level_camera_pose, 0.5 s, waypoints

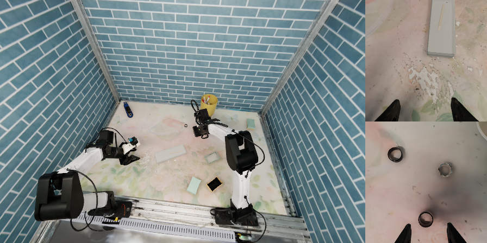R 115 812 582, -15 88 46, 95 0 31, 42. L -249 773 396, 63 71 31, 46 -2 -89, 60. Camera 861, 1 77 64, 100 -2 0
R529703395485588546595500531042 L438693349563571531546498411060

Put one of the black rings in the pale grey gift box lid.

R528709395486588546595500530042
